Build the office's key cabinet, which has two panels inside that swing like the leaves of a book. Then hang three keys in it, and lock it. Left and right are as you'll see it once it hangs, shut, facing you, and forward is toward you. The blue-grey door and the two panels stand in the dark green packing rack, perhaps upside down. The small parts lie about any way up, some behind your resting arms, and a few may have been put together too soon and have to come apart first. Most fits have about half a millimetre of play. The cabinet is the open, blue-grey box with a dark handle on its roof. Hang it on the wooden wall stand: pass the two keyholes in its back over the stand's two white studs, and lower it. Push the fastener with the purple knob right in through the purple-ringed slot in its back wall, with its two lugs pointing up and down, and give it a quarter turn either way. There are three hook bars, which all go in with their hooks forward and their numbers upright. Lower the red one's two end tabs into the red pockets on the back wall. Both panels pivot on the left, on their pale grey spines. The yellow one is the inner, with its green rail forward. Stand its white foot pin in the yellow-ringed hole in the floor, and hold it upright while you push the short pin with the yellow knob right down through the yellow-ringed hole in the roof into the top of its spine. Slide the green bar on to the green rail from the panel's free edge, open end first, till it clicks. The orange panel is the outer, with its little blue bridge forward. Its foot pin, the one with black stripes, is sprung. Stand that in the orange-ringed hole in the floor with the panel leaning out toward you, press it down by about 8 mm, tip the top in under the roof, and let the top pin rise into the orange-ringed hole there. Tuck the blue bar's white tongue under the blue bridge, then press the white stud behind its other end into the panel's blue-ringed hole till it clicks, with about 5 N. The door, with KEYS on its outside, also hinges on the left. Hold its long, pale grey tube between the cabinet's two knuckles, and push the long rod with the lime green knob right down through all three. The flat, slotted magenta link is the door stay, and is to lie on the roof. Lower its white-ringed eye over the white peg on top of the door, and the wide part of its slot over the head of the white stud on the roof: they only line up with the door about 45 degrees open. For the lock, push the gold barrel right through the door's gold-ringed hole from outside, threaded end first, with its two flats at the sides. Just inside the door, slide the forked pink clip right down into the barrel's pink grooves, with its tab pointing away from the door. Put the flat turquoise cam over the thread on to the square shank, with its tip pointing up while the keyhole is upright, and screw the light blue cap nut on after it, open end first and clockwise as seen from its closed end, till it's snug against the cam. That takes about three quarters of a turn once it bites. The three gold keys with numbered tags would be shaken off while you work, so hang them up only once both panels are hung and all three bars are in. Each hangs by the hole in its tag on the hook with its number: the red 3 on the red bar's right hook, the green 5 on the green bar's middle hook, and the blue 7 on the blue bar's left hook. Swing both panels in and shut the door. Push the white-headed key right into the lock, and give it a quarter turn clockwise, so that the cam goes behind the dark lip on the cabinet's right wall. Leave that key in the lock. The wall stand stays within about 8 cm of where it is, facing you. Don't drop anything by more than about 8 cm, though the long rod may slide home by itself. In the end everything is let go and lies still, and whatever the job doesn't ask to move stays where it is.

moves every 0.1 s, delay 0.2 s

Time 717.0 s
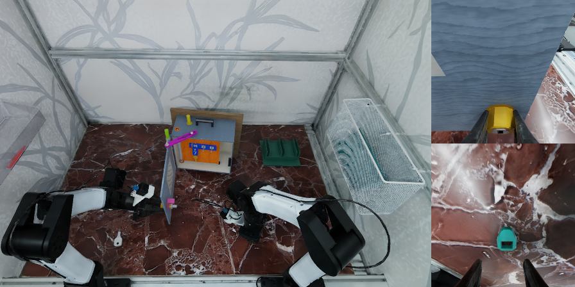C550 R541721327513599491546502589043 L464698345596529501500501400027

R496509507503500503500
R497510505502500502500
R497510504
R497509505
R497506505502500502500
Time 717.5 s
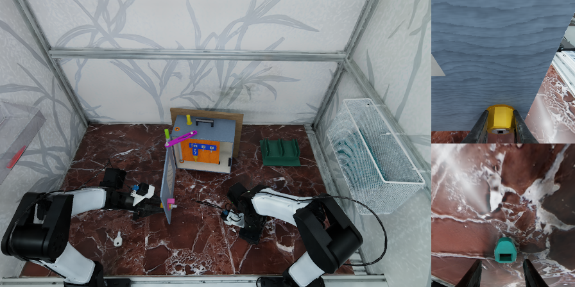C550 R541724327512599492546501589043 L464698345596529501500501400027

R497503505502500502500
R497502506
R497501505
R497501504
R498501504
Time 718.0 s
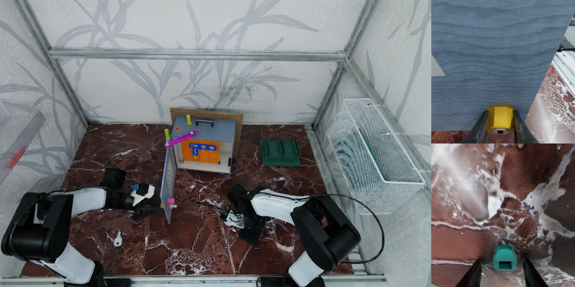C550 R541726327511599493546501589043 L464698345596529501500501400027

R498501504
R498501503
R498501502
R498501502
R498500502501500501460
R498499502501500501460
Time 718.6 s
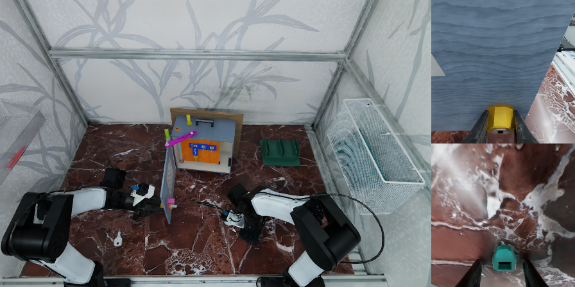C550 R541726327511599493546501589043 L464698345596529501500501400027

R499499502501500500477
R499499502501500500477
R499499502501500500477
R499499502
R499499502
R499499502
R499499502
R499499502
R499499502
R499499502
R499499502
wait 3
